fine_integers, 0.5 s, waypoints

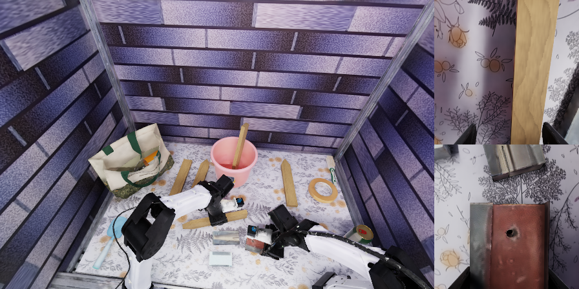R 175 -138 26, 13 39 -91, 97 -26 3, 62. L 290 37 34, 11 -17 -98, -97 -24 -7, 62. Camera -115 51 885, 70 -1 -71, -1 -100 1
17535,-13762,2574,-22673,-17515,-5037,6204,29024,3700,3396,24014,-19019,2994,6183

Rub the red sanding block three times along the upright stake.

16534,-14141,2443,-22675,-17367,-4303,7681,29911,-4406,2827,23745,-19197,1412,6240
